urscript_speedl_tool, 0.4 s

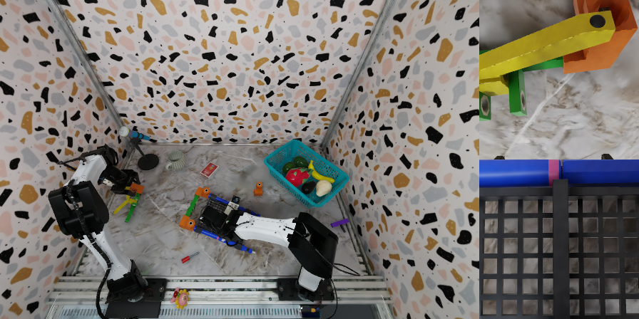R -54 812 341, -12 86 49, 92 28 -27, 8. L -462 787 487, 23 97 11, 15 -15 98, 57. Camera 889, 1 76 64, 100 -1 0

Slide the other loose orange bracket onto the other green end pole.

speedl(in_tool([-0.001, -0.001, -0.001, -0.01, 0.00, 0.00]), a=5) # right
rq_move(255) # right
speedl(in_tool([0.000, 0.000, -0.001, 0.00, 0.01, 0.00]), a=5) # left
rq_move(114) # left
